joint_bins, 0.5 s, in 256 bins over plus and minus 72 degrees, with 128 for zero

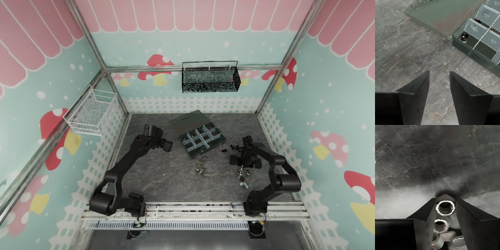R joints -3 91 47 -45 0 6, 243 -317 16, 1 0 -100, -16 -99 -1, 19. L joints -13 78 54 -25 8 8, 355 195 156, 61 -29 -74, -42 -91 1, 23. Camera -128 38 895, 64 0 -77, -1 -100 0

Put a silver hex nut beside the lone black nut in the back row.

128 120 140 107 128 128 0 128 128 128 128 128 128 71
